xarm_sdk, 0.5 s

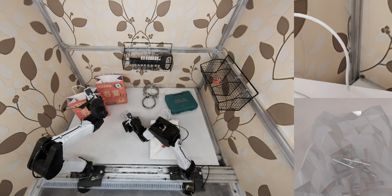R 356 87 12, 71 55 -44, 62 -79 0, 91. L 384 317 290, 75 67 -2, 67 -75 -1, 22. Camera -118 -60 891, 63 0 -77, 1 -100 0
right.set_servo_cartesian([356.3, 86.6, 12.1, -179.8, -63.8, 37.9])
right.set_gripper_position(833)
left.set_servo_cartesian([384.5, 317.0, 289.6, -151.1, -88.8, 12.8])
left.set_gripper_position(202)

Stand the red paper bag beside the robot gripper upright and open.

right.set_servo_cartesian([357.6, 87.4, 11.9, -180.5, -63.1, 38.9])
right.set_gripper_position(642)
left.set_servo_cartesian([387.1, 316.4, 294.0, -220.8, -89.6, 81.9])
left.set_gripper_position(4)
